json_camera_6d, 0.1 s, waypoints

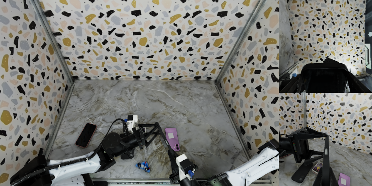R 122 229 591, -41 -71 58, 91 -38 18, 9. L 66 163 670, 91 -38 17, -10 -60 -80, 74. Camera 889, 1 -65 -76
{"right": {"position": [0.122, 0.229, 0.591], "rotation": [-0.095, -0.597, -0.796, 0.907, -0.381, 0.177], "gripper": 0.009}, "left": {"position": [0.066, 0.163, 0.670], "rotation": [-0.407, -0.707, 0.578, -0.100, -0.595, -0.797], "gripper": 0.074}}

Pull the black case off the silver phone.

{"right": {"position": [0.111, 0.240, 0.585], "rotation": [-0.056, -0.621, -0.782, 0.884, -0.395, 0.251], "gripper": 0.000}, "left": {"position": [0.081, 0.155, 0.675], "rotation": [-0.401, -0.704, 0.586, -0.084, -0.609, -0.789], "gripper": 0.060}}
